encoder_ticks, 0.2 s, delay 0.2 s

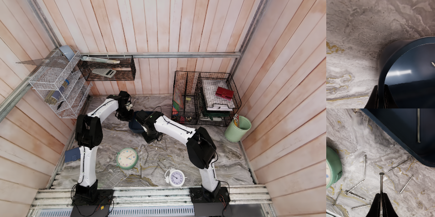R joints 48 113 96 -63 2 13, 281 2 107, 13 10 -99, 57 -82 -1, 2. L joints -14 131 110 -61 10 -12, 457 161 55, 10 -19 -98, -7 -98 19, 5. Camera -119 -63 882, 63 -1 -77, -2 -100 -1
2597,3335,3138,1332,2075,2201,2,1887,3533,3304,1356,2156,1913,5

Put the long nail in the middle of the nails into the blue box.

2536,3420,3252,1348,2070,2244,0,1884,3537,3302,1362,2143,1902,0
